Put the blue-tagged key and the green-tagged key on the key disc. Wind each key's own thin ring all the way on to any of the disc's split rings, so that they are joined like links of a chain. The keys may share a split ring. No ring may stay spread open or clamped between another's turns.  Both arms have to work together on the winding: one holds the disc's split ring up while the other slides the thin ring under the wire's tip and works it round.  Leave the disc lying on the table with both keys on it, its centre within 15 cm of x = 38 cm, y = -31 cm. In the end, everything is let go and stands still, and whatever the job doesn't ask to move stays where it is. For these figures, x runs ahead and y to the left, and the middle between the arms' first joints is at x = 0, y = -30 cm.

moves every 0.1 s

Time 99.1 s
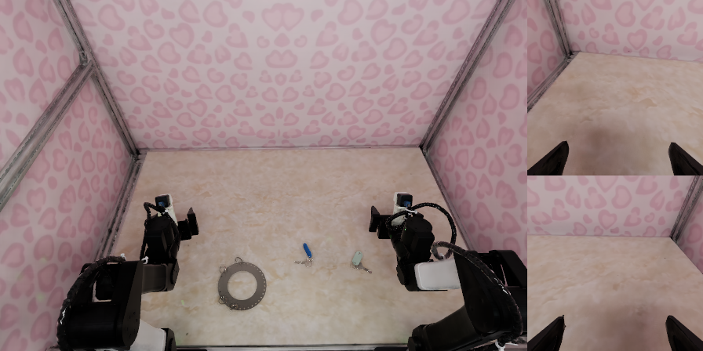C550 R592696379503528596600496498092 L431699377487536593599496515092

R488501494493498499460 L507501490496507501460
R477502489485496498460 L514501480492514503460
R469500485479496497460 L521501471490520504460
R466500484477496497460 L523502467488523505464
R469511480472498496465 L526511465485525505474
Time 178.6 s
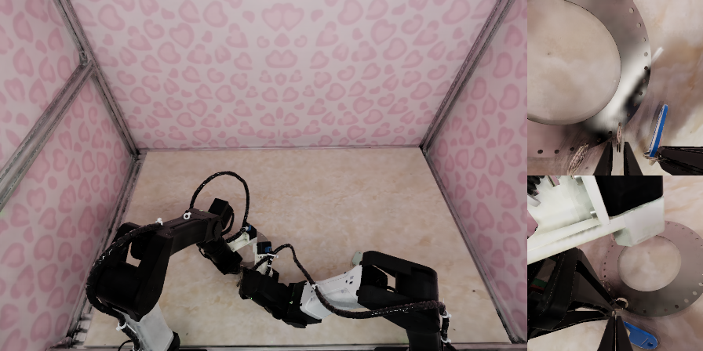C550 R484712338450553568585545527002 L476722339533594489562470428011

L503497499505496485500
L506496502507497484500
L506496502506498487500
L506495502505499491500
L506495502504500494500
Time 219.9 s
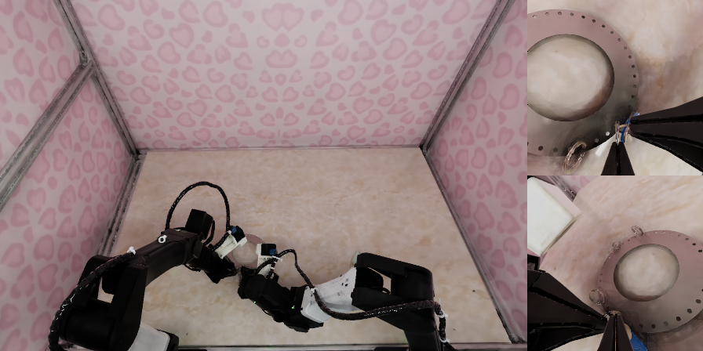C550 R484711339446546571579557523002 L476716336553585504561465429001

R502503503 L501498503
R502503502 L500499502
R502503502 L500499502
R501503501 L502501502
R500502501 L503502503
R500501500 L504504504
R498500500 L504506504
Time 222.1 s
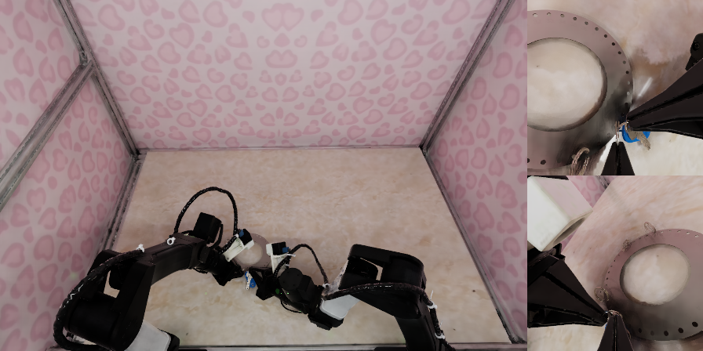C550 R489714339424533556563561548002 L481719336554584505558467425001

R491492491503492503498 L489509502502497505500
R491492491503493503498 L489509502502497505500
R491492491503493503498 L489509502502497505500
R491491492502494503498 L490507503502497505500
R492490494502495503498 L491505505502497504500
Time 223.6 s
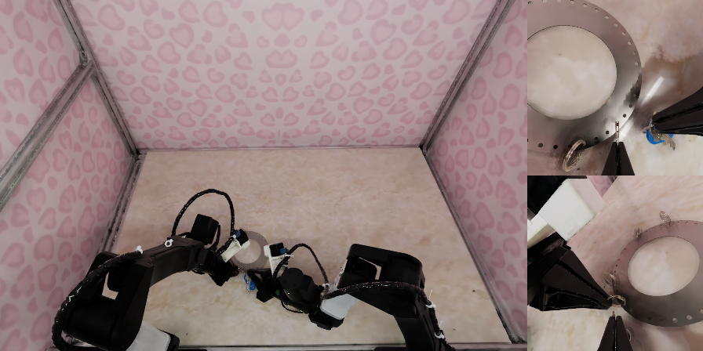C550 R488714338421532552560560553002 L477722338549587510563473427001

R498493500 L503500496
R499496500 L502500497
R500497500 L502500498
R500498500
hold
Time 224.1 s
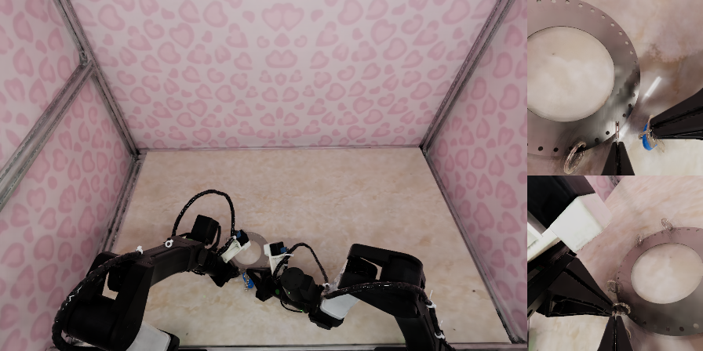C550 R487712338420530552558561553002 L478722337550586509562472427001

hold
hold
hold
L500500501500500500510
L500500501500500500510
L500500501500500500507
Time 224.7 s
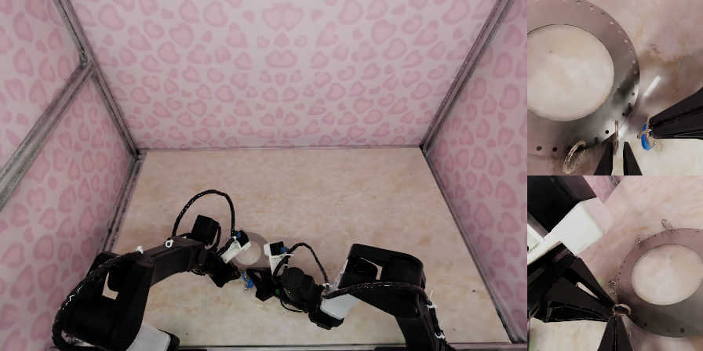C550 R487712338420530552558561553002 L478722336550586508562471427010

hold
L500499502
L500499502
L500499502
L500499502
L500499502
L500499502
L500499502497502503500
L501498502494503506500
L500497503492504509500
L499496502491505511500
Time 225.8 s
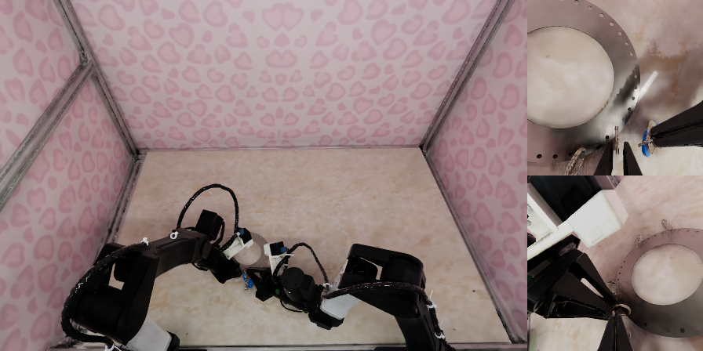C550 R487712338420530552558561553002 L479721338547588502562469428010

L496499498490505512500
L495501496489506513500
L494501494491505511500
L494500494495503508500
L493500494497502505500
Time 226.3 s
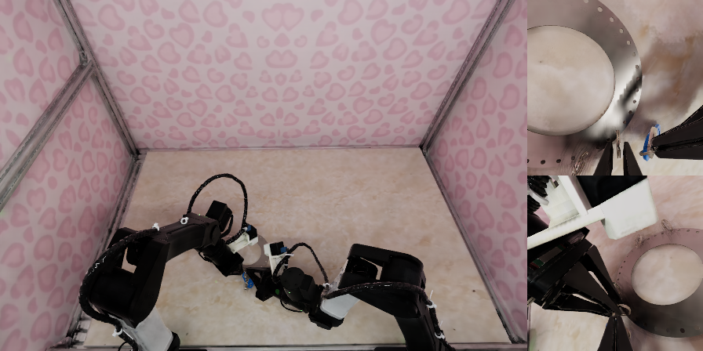C550 R487712338420530552558561553002 L479721338539592491561467428010

L494500496499502504500
L496500498500502503500
L496499500500502503500
L497499500
L499499501
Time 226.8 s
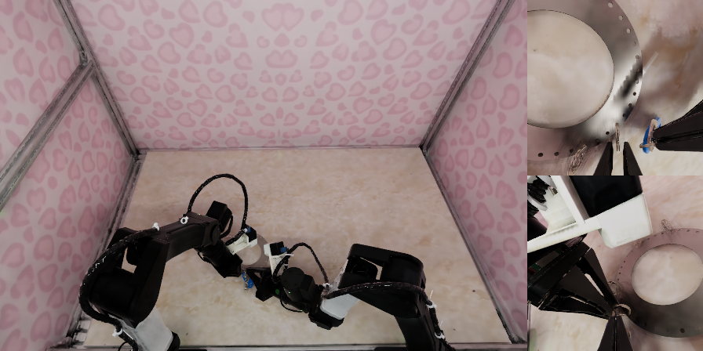C550 R487712338420530552558561553002 L478721337536593489561468428010

hold
hold
hold
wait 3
L500500500500500500495
L500500500500499500495
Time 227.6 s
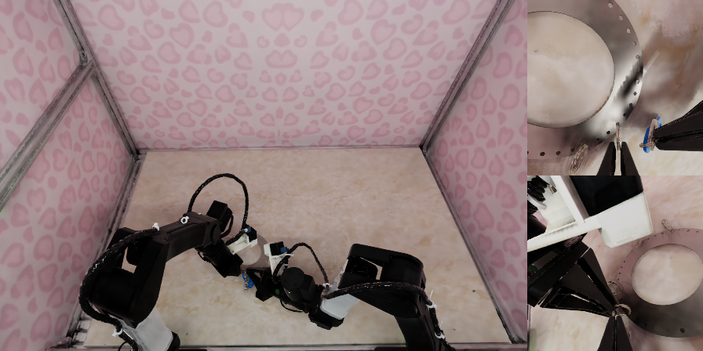C550 R487712338420530552558561553002 L478721337535593490561469427004

L500500501500499500495
hold
hold
hold
L500500500500499500505
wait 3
L500499499
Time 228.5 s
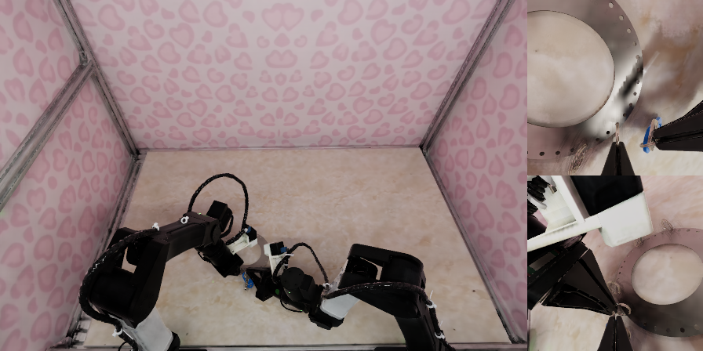C550 R487712338420530552558561553002 L478721337535593490561469428002

L501497499
L501495499
L502494499
L502493499
L503492499
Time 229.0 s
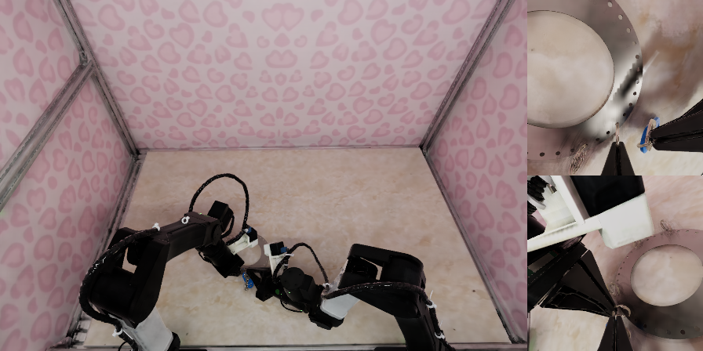C550 R487712338420530552558561553002 L478720337535593489562468428002

L503491499
L503490499
L503490500
L504489500
L503490501
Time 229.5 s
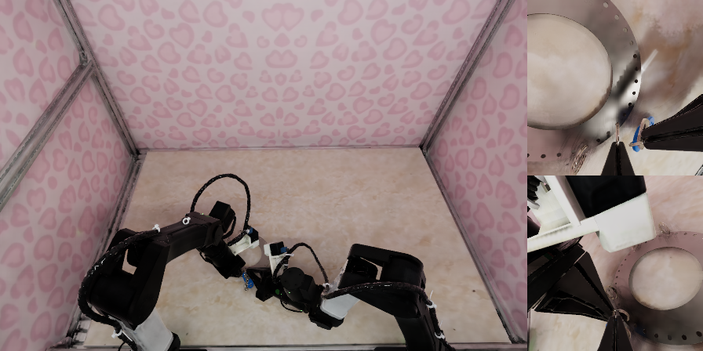C550 R487712338420530552558561553002 L479720335534593488562468428002

L502491501
L501492502
L501492502503501499500
L501492502503501499500
L501492502503501499500
L501493502
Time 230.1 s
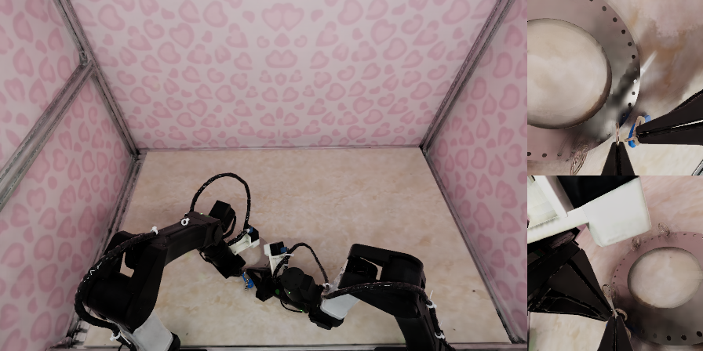C550 R487712338420531552558561553002 L479718336535593489562469428002

L501496501
hold
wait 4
L501499499
L502499499
L502499498
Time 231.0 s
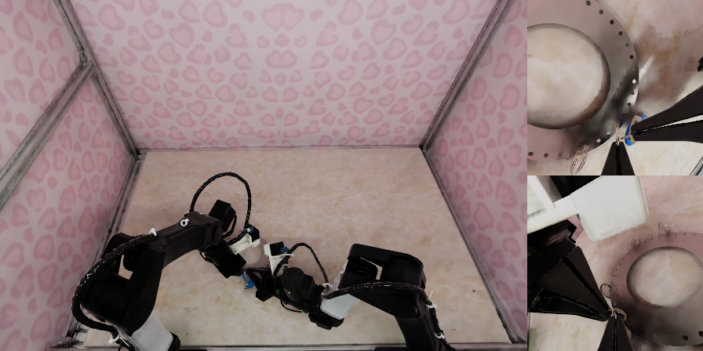C550 R487712338420531552558561553002 L480717336535593490561469427002

L501499498
L501499498
L500500498
L500500498
L500501498
L500501498
L500501498
L500501498
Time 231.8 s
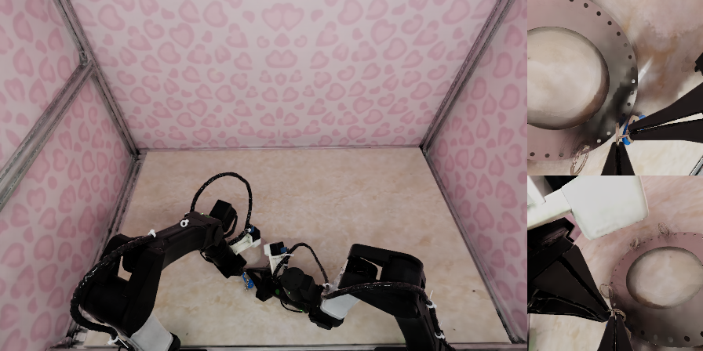C550 R487712338420531552559561553002 L480717336535593491561470427002

L500501498
L500501498
L500501498
hold
L500501498
L500501498
hold
L500501498
L500501498
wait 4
L499500499
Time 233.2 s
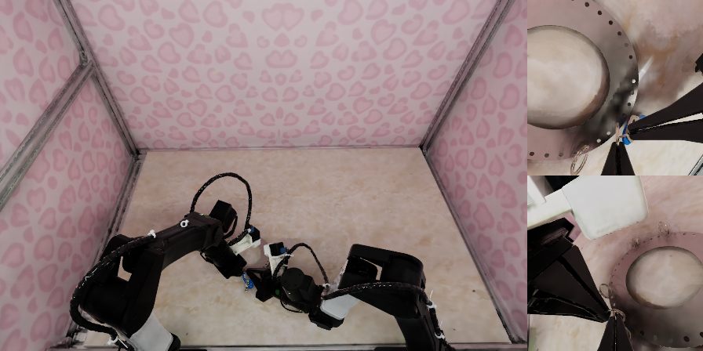C550 R487713337420531552559561553002 L480717335535593490561470427002

L499499499
L498499498
L498498498
L498498498
L497498498
L497497498
L496497497
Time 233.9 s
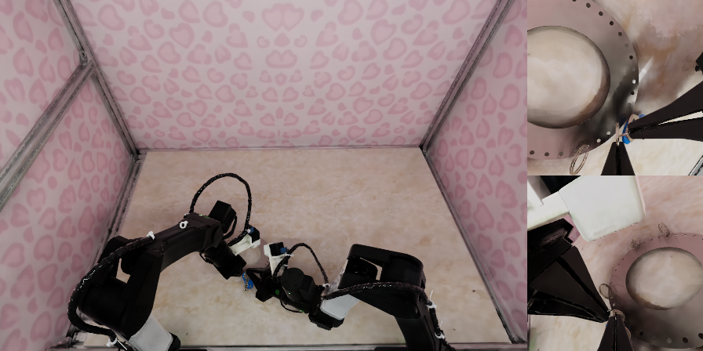C550 R487712337420530552558561553002 L480717335535593491561470427002

L497498497
L497498497
L497498497
L497499497
L498498497
L498499496
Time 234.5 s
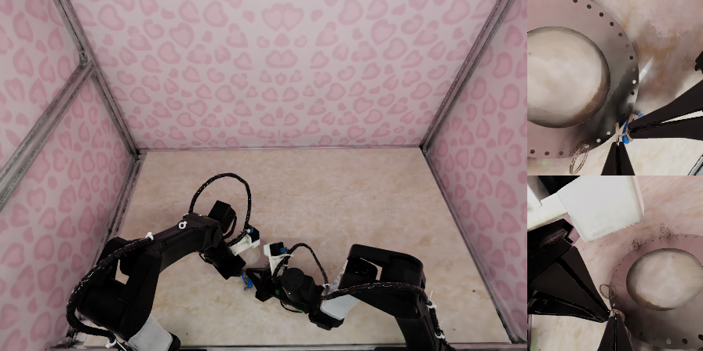C550 R487712337420530552558562554002 L479716335534593491561471426002

L499499497
L500499498
hold
R501502501
R501502501
R501502501
R501502501
R501502501
R501502501
R501502501
R501502501
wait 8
L500499500
L500498500
L499498499
L499497499
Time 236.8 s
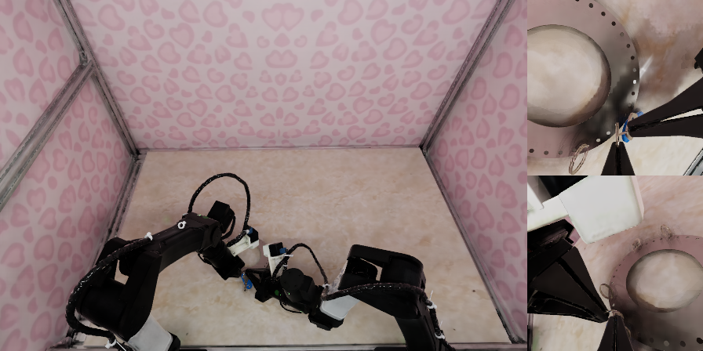C550 R487712337420530551557562554002 L479716334534593490561470427002

L499496499
L499496499
L499496499
R501502500 L499496499
R501502500 L499496499
R501502500 L499497499
R502503500 L500498499
R502504500
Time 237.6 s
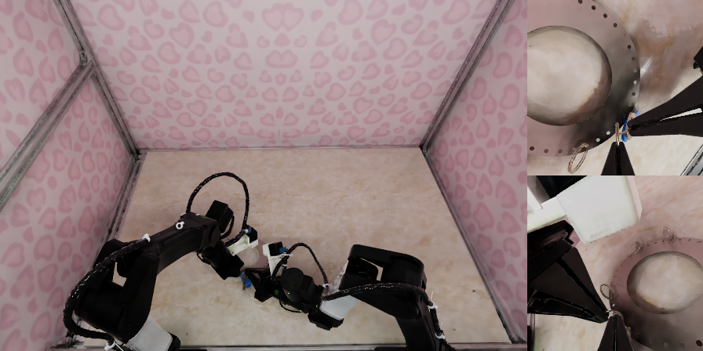C550 R486711337419529551557562554002 L478715334535593490561470427002

R502505500
R502505500
R502505500499503497499
R502504500499506495499
R502504500498509493499
R503504500498511492499
R503505501498512492499
R504505501499512492499
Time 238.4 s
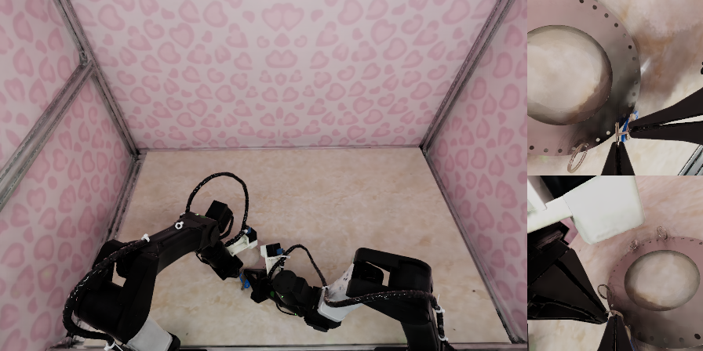C550 R485711336425535557564559548002 L478715333534593490561469427002

R504505502499513492499 L501500502
R504505501499513492498
R504505501498513492498
R505505501498512492498
R505505501499509494498
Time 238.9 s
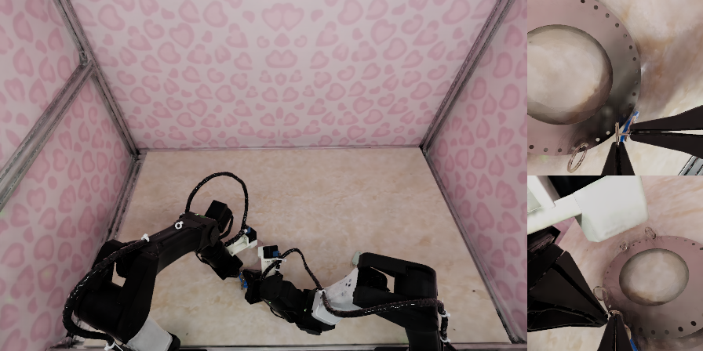C550 R485710336436541565574555539002 L478715334534593490562469427002

R505505501499506496499
R505505501500504497498
R505505500500503498499
R505505500500503498498
R504505500500502498499
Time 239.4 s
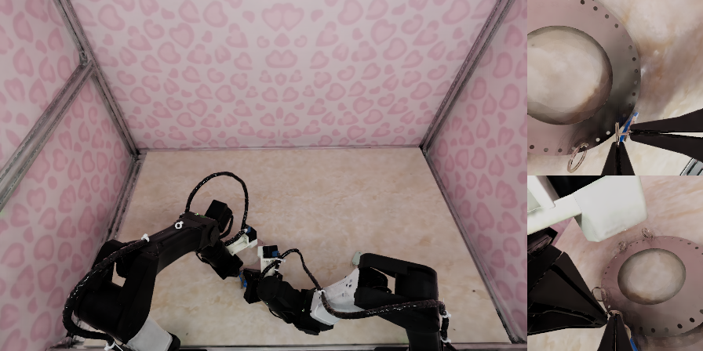C550 R485710336438542566576554537002 L478715334535593491561470427002

R504505500500502498498
R504505500500502498499
R504505500500502498499 L499500499
R504505500500502498498 L499499499
R504505500500502498499 L498499499
R504505500500502498499 L497498499
R504505500500502498499 L497498499
R504505500500502498498 L496497499
R504505500500502498498 L496497499
R504505500500502498498 L496497498
R504505500500502498499 L496497498
R504505500500502498499 L496497498
R504505500500502498499 L496498498
R504505500500502498498 L496498498
R504506500500502498498 L497498498
R505507499500502497499 L497499498
R505507499500502497499 L498499498
R506508500500502497498 L499500498
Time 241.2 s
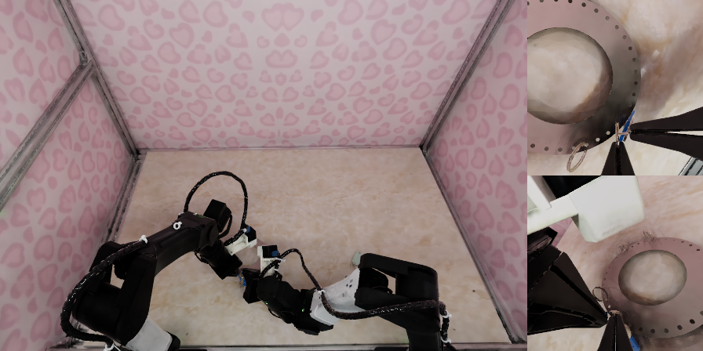C550 R485709336438541566575555537002 L477714334535593491561470426002

R506508500500502497499 L499500498
R506508500500502497499
R506508500500502497499
R506508500500502497498 L499500499
R506508500500502497499 L498500500
R506508501500502497499 L497500500
R507508501500502497499 L497501501
R507509501500503497499 L497501501
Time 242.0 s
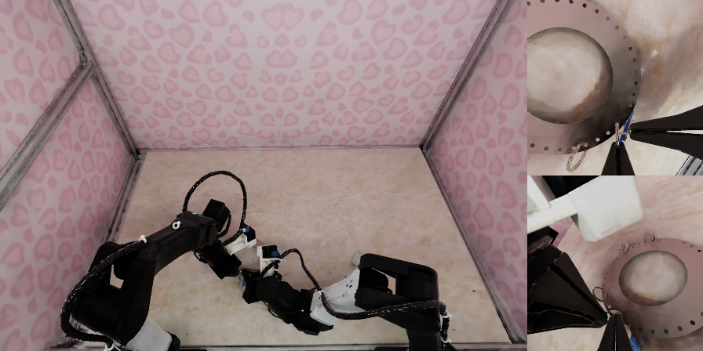C550 R484709336437541566575555537002 L477714334536593490560469427002

R507509501500503497498 L497501501
R507509501500502496499 L498502501
R507510501500502496499 L498502501
R507510501500503496499 L498502501
R507510501500503496499 L498502501
R507510501500502496498 L498502501
R508510501500503496499 L498502501
R508510501502502493499 L498502501
R508509502505501490499 L498502501
R509509502507500488498 L498502501
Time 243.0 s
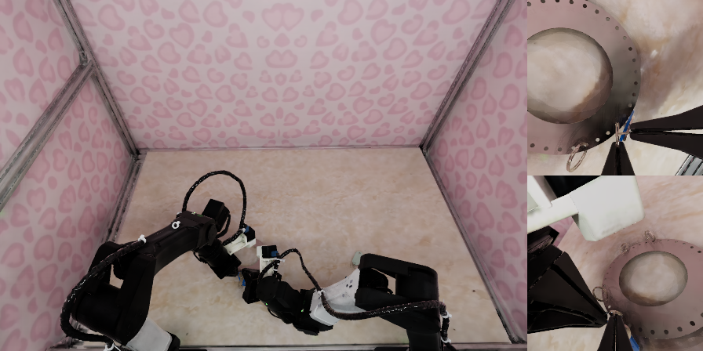C550 R484709336438541567575554538002 L477714334536593490560469427002

R509509502509499485498 L498502501
R510509503510498484499 L499502501
R510509503511498483498 L499501501
R510509503512498483499 L499501501
R511508504512499483498 L499502501
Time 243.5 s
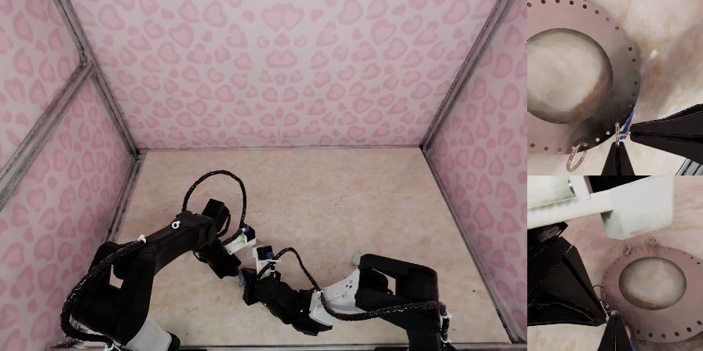C550 R484709336438541567578541546002 L477714334536593490560469426002

R511509504512499482499 L498502500
R512509504512499482499 L498502500
R511510504509501485498 L498502500
R512510504507502488498 L498502500
R511510504505503491499 L498502500
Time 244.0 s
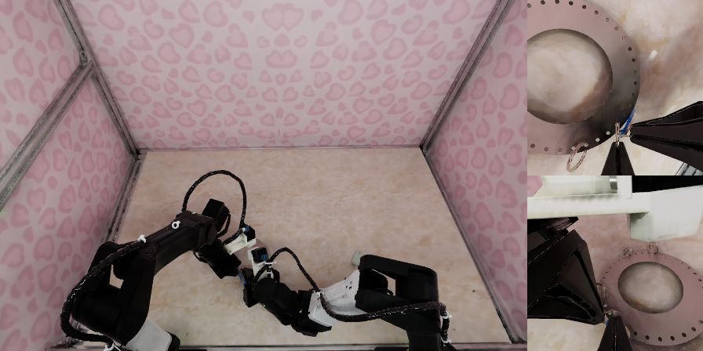C550 R484709336440541568580529553002 L477714334536593490560469426002

R511510504504503492499 L498502500
R511510504503504493498 L498502500
R511510504503504493499 L498502500
R511510504502504494499 L498502500
R511510504502504494498 L498502500
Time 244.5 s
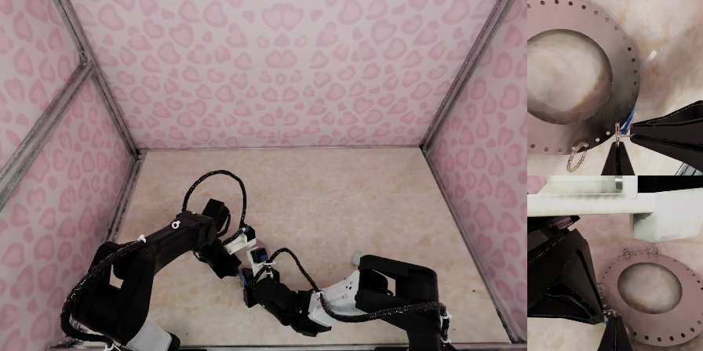C550 R484709336440541569580527553002 L477714334536593490560468426002

R511510504502504494498 L498502500
R511510505504505496499 L498502500
R512510505507506497499 L498502500
R512511505509507498499 L498502500
R513511506510508500498 L498502500
R513511506510508500498 L498502500
R514511507510509500498 L499501499
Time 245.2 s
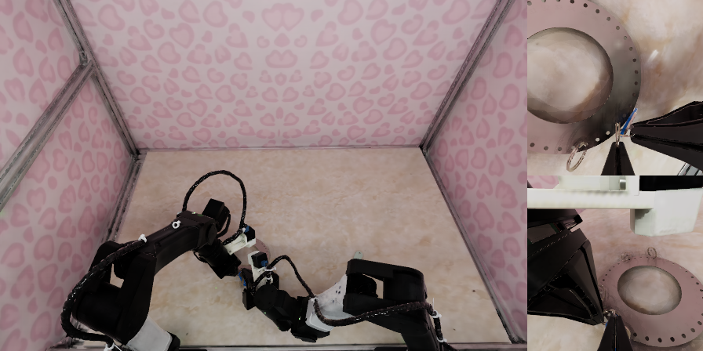C550 R484709336441533574581526553002 L477714334535593490560470426002

R515510507507508499498
R515509506505507498499
R515509506503506497498
R515509506503506496498
R515509506502506496499
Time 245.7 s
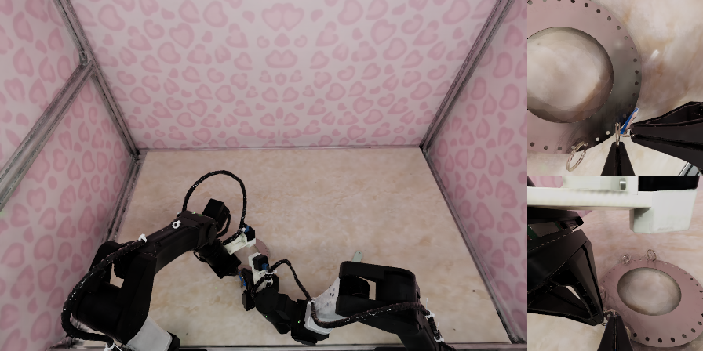C550 R484710336442530576581525553002 L477714334535593491560470426002

R515509506502506496499
R515509506502506497499
R515509506502506496499
R515509506502506496498 L497497497
R515509506502506497499 L494494496
R515509506502506496499 L494494496
R515509506502506496498 L494494495
R515510506502506496499 L496496496
R515510506502506496499 L497497497
R515510506502506496498 L497497497
R515510506502506496499 L497497497
R515510506502506496499 L497497497
R515510506502506496499 L497497497
R515510506502506496499 L497497497
R515510506502506496499 L497497497
R515510506502506496498 L497497497
R515510506502506496498 L497497497
R516511507500506494499 L497497497
R517512507497506492499 L497497497
R518513508495506491498 L497497497
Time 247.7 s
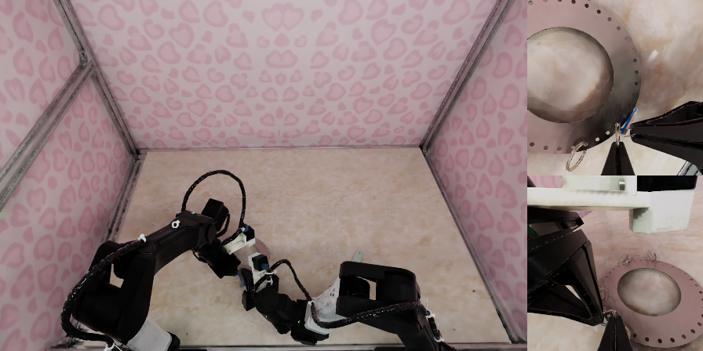C550 R484709336442530576581525553002 L476714334536593490560469427002

R519513508493506489498 L497497497
R519514509492506489498 L497497497
R520516509491505488499 L497498497
R519516510493505490499 L496498497
R519516509495505492498 L496498498
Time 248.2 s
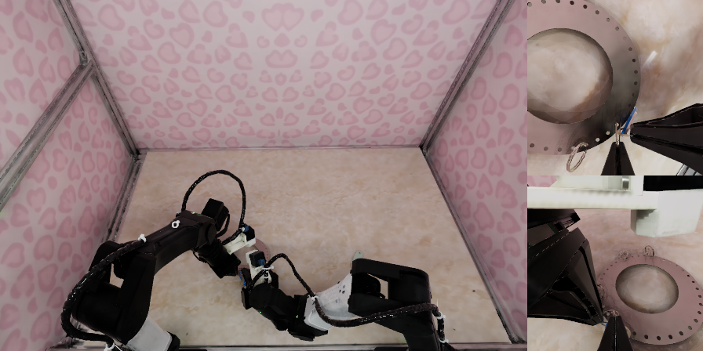C550 R484709336444539574583523551002 L477714334537593490560468427002

R519516509496505493498 L496498497
R519516509497505493499 L496498498
R519515509497505493499 L496498497
R519515509497505493498 L496498497
R519515509497505493499 L496498497
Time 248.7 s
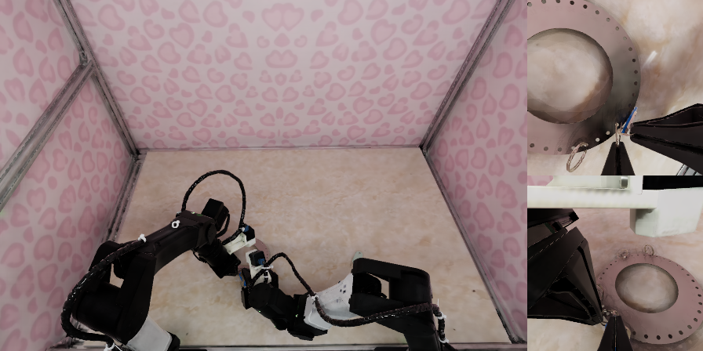C550 R484709336445540573583523550002 L477714334537593490560468427002

R519515509498505494499 L496498498
R519515509498505494498 L496498498
R518516509495505496498 L496498497502498498500
R518516508493506499499 L496498497504497496500
R517517507491507502499 L496499497506496493500
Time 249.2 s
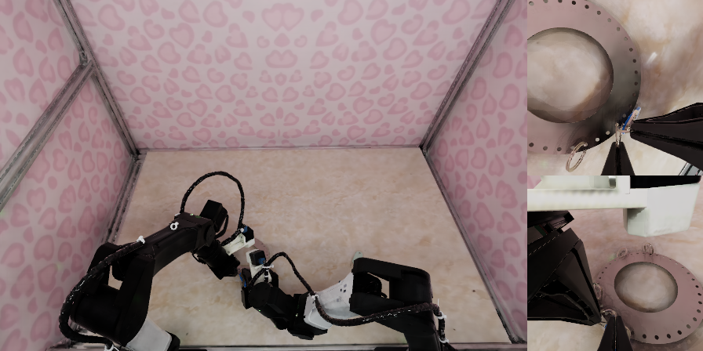C550 R484710336444540573583526549002 L476714334538592492560469427002

R516516506490507504499 L497498498507495492500
R517516506490508504498 L499497499507495491500
R517516507490508504499 L500497500508495490500
R517516506490508504499 L501497501508496490500
R517517506489507504499 L501497501509496489500
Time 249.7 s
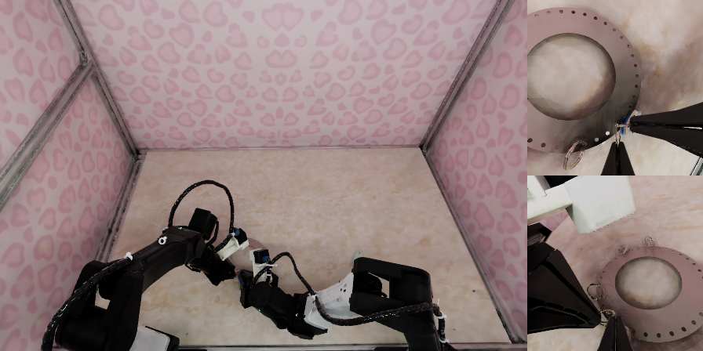C550 R483710335442541571581539543002 L475715333547588501562468428002

R517517506489507504499 L502497502509496489500
R516516506489507504499 L503497502509496489500
R517515507492507502499 L504495504508497491500
R518514507494506499498 L504495504506498493500
R518514508496505497498 L504494505504499495500
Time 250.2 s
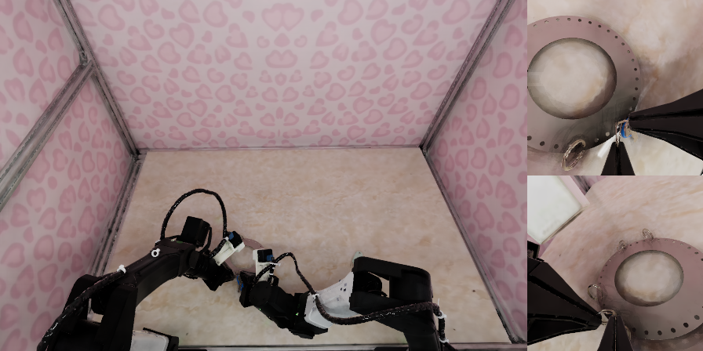C550 R483711335441543569579549537002 L475716332553585508562468429002

R518514507497505496499 L504494504504500496500
R518513507498504496499 L504494504504500496500
R518513507498504496499 L504494504504500496500
R518513507498504495498 L504494504504500496500
R517513507498504495499 L503494504504500496500
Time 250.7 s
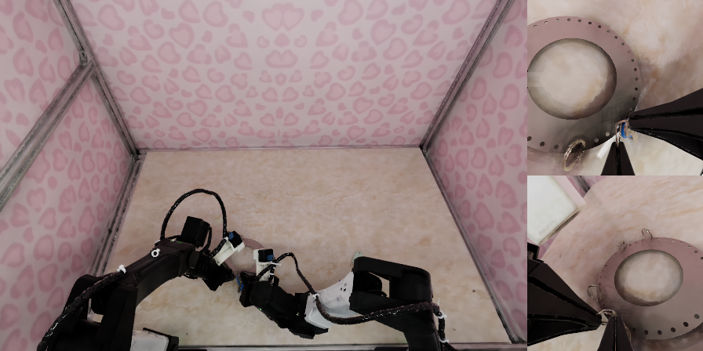C550 R483711335441542569578550536002 L475716332553584508562468429002

R517513507498504495499 L503494504504500496500
R516513508497504496498 L504497505506499494500
R515514509496505497499 L505499507508498491500
R513513509495505497499 L505501508509497489500
R511512510494505498499 L505501509510496489500
R510511511494506499499 L505501511511496489500
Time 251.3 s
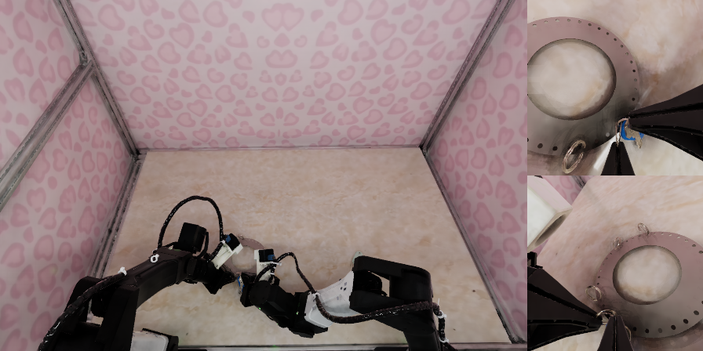C550 R484713335442546567579551534002 L476718332559580513562465430002

R508509511494506500499 L505501513512496489500
R507507511494506501498 L505500514513496489500
R505506511495506502498 L505500514513496489500
R503505511495505503499 L504501515513495489500
R502504510495505504498 L504501514513496489500
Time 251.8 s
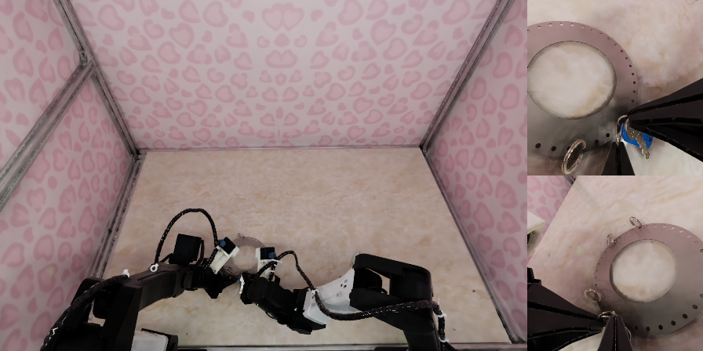C550 R484715336444550566580553528002 L477721333566571522562464430002

R499503510495505504498 L504501515513495490500
R498501510495505505498 L504500516514495490500
R497498509497504505499 L503498515512496493500
R496498506498502505498 L502497512510498495500
R495497503499501505499 L500497509507499498500
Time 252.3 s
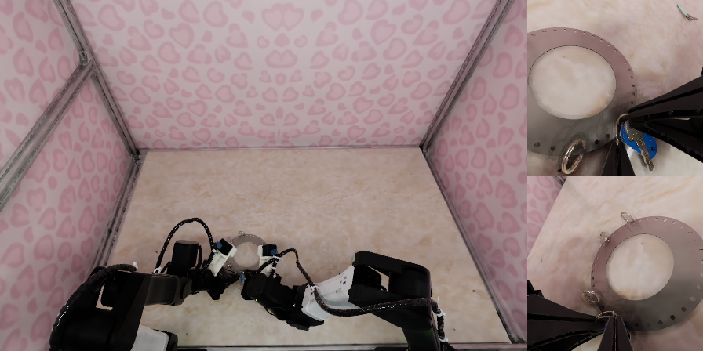C550 R485716338447552567581554522002 L478723335572563529561463430002

R494497502499500505499 L500497507506499499500
R494497502499500505499 L499497507506499499500
R494497502499500504498 L499497506506499499500
R494496502500499504498 L500497506505499500500
R495496501500499503499 L500497505504499500500
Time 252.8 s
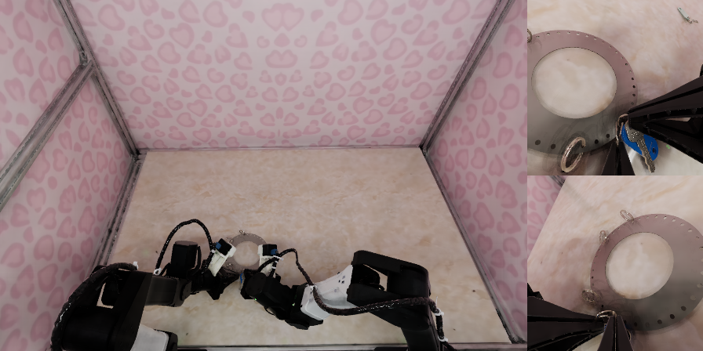C550 R485716339447552567581556521002 L478723336572562532562465430002

R495496500500499503499 L501497504503500500500
R496496499 L501498503
R496496499 L501498503
R496496498 L501498502
R496496498 L501498502
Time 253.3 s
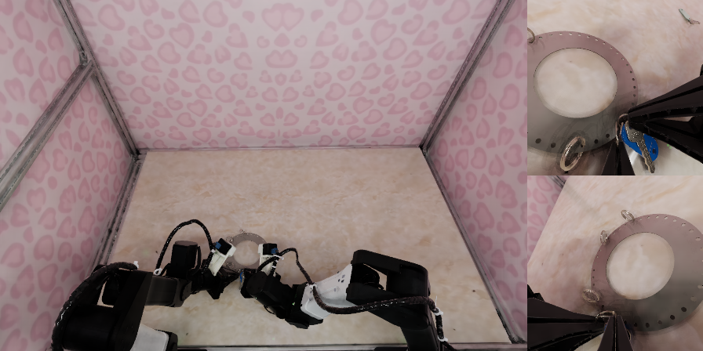C550 R485716340447552567580556521002 L478723336571562533562465430002

R496496498 L501498502
R496496498 L501498502
R497497498 L501498502
R497496498 L501498502
R497497498 L501498502
R497497498 L501498502
R497497498 L501498501
R497497498 L501498501
R497497498 L501498502
R498498499 L501498502
R498498499 L501498501
R499498500 L501498501
L500498502
L500498502
L500498501501500499514
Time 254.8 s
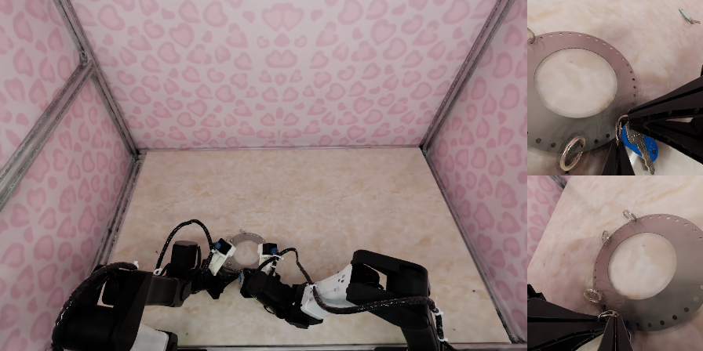C550 R485716339446551567580557521002 L478723337571562533562466430004

L501498501501500499513
L501499501501500500508
hold
hold
hold
L499500500495503504500
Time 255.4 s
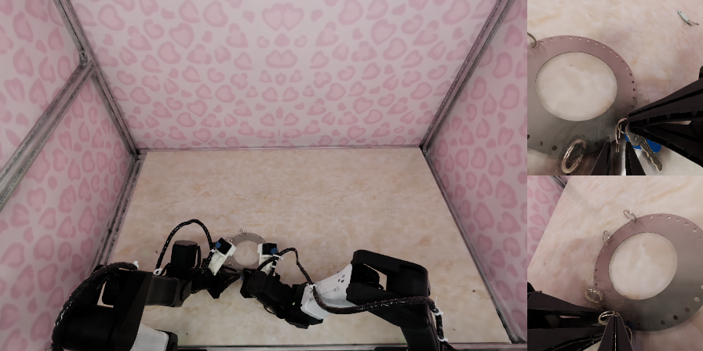C550 R485716339446551567579557521002 L478722337572561533562466429014

L498499500489506507500
L498499499486508512500
L498502492483509515500
L496509483480509518500
L495512480479509519500
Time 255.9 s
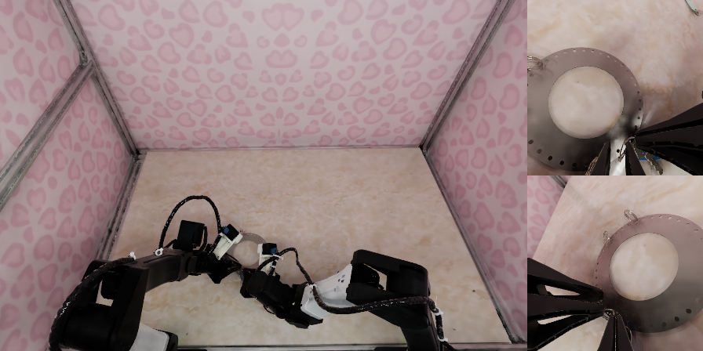C550 R485716339446551566579557521002 L479718342565573521560468427014

L494513479478508520500
L493512479478508520500
L493510479479508520500
L492509480479508520500
L492508480479508520500
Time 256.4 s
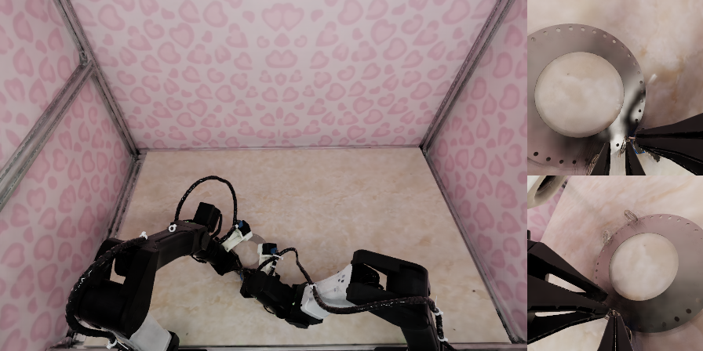C550 R484716339446551566579557521002 L479719342548588501560468427014

L492507480479508520500
L491506480479508520500
L491505481479508521500
L490504481479508521500
L490503481479508521500
